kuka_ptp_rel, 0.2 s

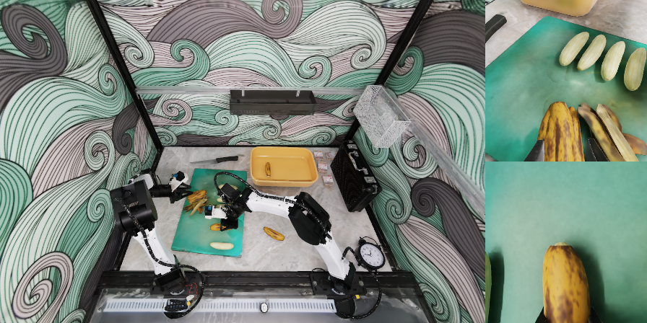R joints 56 129 96 -38 -25 -28, 220 149 31, -18 48 -86, 98 2 -19, 25. L joints 25 114 72 -51 59 92, 373 313 87, 33 -80 -50, -92 -39 0, 30. Camera -134 62 892, 65 0 -76, 0 -100 0

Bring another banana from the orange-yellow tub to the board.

R: PTP_REL {A1 0.12, A2 -0.05, A3 0.23, A4 -0.23, A5 0.03, A6 -0.05}
R: GRIP(42.1)
L: PTP_REL {A1 -0.26, A2 -2.55, A3 -2.19, A4 -1.99, A5 0.32, A6 1.44}
L: GRIP(30.6)
